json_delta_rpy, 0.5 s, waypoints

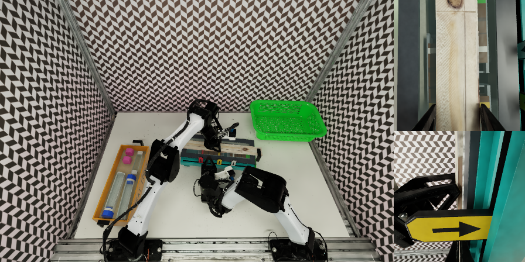R 354 16 91, 100 -8 -6, -6 0 -100, 0. L 420 -32 101, -6 -48 -88, -99 13 -1, 47. Camera -129 80 883, 63 -1 -77, -1 -100 1

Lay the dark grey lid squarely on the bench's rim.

{"right": {"position": {"x": -3.8, "y": -8.8, "z": -27.9}, "rotation": {"roll": -6.5, "pitch": 4.0, "yaw": -0.3}}, "left": {"position": {"x": -0.6, "y": 3.9, "z": -0.1}, "rotation": {"roll": 0.1, "pitch": 0.6, "yaw": -0.2}, "grip": 0.37}}
